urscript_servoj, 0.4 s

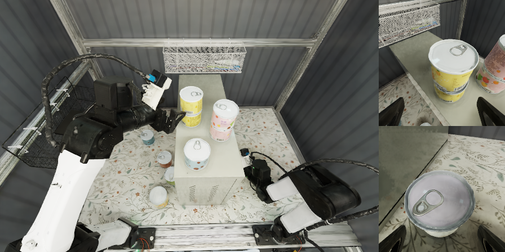R joints 16 95 11 58 -3 -2, 330 -197 31, 84 30 -44, 34 -94 0, 90. L joints -24 78 109 -55 18 7, 304 109 454, 67 -64 -39, -69 -72 0, 91. Camera -51 60 794, 63 -1 -77, -2 -100 -1
servoj([0.2777, 1.6647, 0.2003, 1.0120, -0.0456, -0.0307]) # right
rq_move(4) # right
servoj([-0.4229, 1.3546, 1.9018, -0.9560, 0.3061, 0.1261]) # left
rq_move(2) # left

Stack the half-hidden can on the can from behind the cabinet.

servoj([0.2967, 1.7849, 0.3059, 1.0647, -0.0278, -0.0246]) # right
rq_move(0) # right
servoj([-0.4034, 1.3432, 1.8782, -0.9683, 0.3521, 0.1514]) # left
rq_move(0) # left
